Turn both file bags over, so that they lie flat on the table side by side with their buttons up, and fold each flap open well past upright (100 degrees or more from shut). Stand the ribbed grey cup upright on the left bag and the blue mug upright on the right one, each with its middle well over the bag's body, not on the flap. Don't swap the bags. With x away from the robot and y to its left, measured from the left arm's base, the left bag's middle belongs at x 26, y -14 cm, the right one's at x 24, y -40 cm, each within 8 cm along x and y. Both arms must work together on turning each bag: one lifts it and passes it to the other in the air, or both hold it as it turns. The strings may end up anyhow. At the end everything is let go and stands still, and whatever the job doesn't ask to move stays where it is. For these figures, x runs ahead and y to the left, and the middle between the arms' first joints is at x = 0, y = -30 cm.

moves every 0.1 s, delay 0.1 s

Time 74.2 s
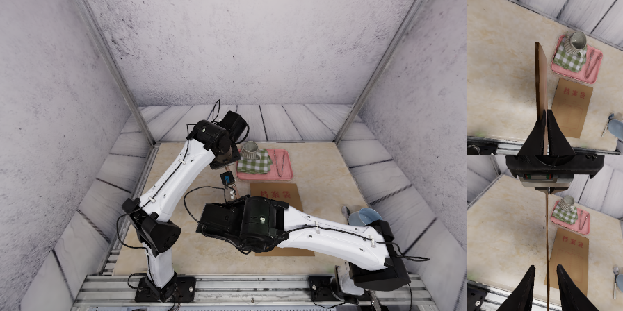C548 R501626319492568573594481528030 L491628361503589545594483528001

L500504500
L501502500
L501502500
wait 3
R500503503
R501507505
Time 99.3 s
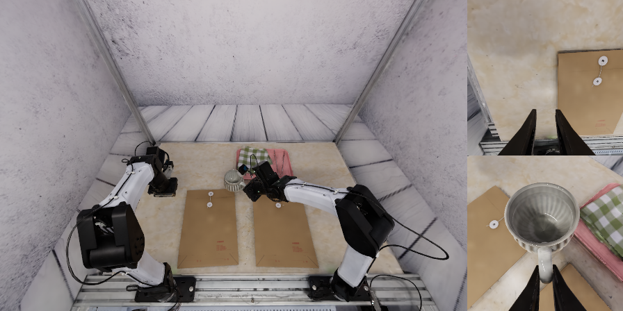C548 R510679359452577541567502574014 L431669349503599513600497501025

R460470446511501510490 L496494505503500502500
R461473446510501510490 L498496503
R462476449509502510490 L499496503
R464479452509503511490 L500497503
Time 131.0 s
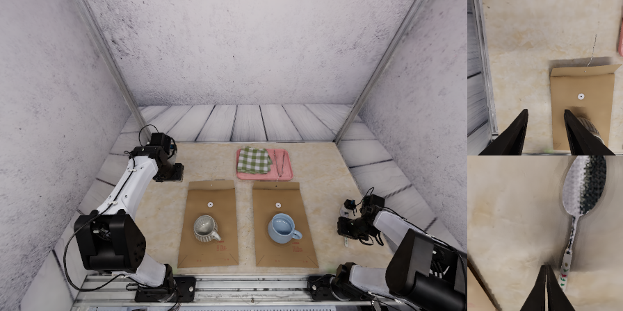C548 R612696319494598518596510476000 L437655361499594533600501500050

R512502498
R515502495
R516501495
R515500497
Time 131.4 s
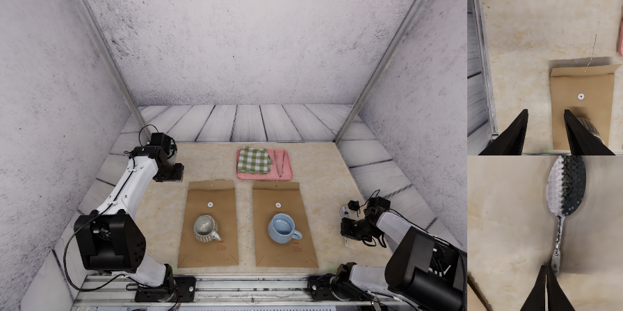C548 R617697318495598519596510474000 L437655361499594533600501500050

R515499498
R510499500499497500500
R506498501
R498491503499498500514
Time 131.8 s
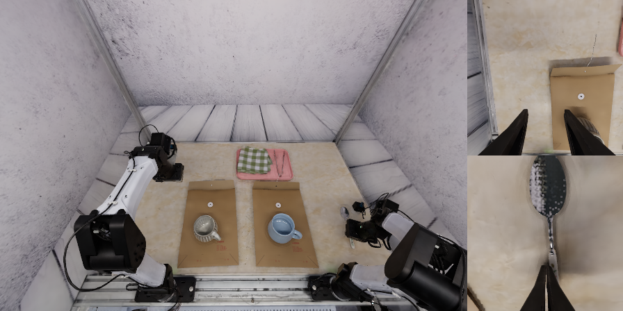C548 R620697317495598519596510475000 L437655361499594533600501500050

R493483505499499500506
R488467513501497499512
R484453520503495497506
R481441527505493496519
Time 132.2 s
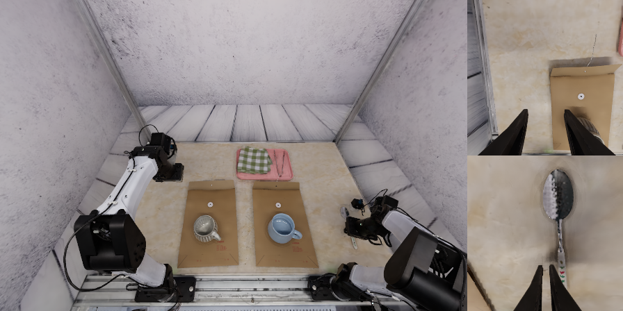C548 R617689321495597522598509481014 L437655361499594533600501500050

R479437529505491495513
R478436528504491495520
R478436527504491495514
R482447521502494496508
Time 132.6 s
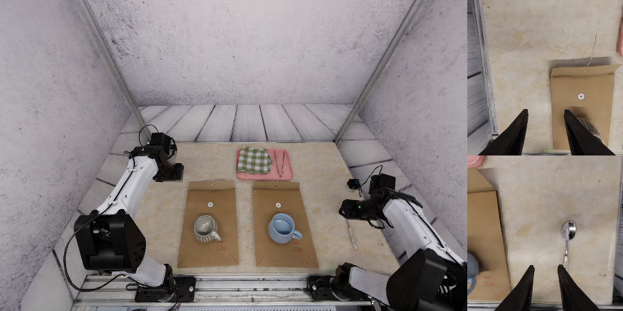C548 R610668334497595532600504496039 L437655361499594533600501500050

R487458515501496496500
R494478505
R498493499497501499500
R501500497496502500500
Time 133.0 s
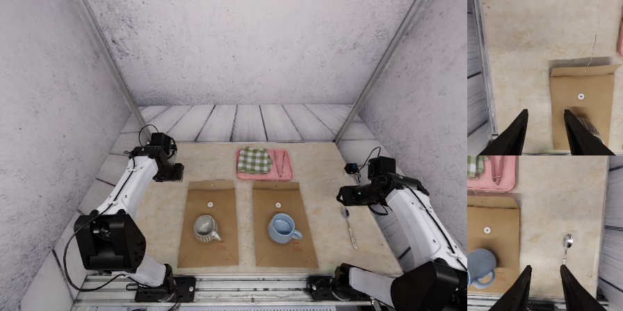C548 R606657338498593536600501502040 L437655361499594533600501500050

R501501498497502500500
R502500500498502499500
R502499501
R502499502
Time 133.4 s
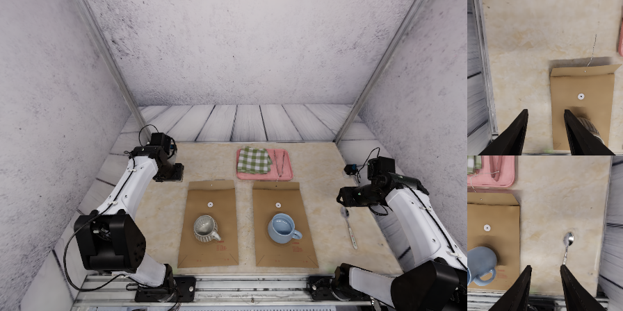C548 R606658337498594533600502502040 L437655361499594533600501500050

R501498502
R500498502
hold
hold
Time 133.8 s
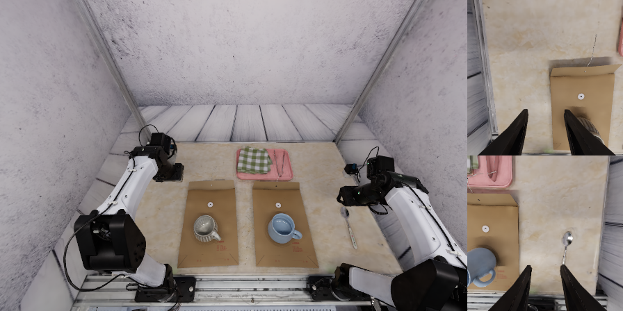C548 R607658338499594533600501500040 L437655361499594533600501500050

hold
hold
hold
hold
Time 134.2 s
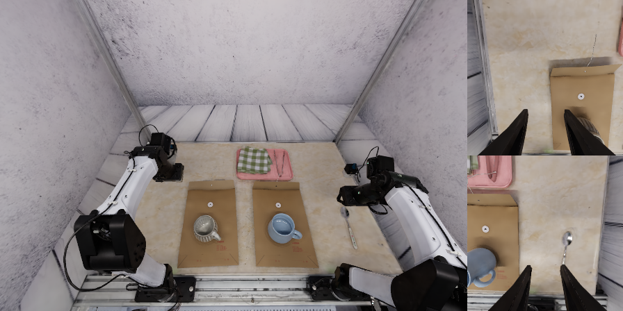C548 R607658338499594533600501500040 L437655361499594533600501500050

hold
hold
hold
hold
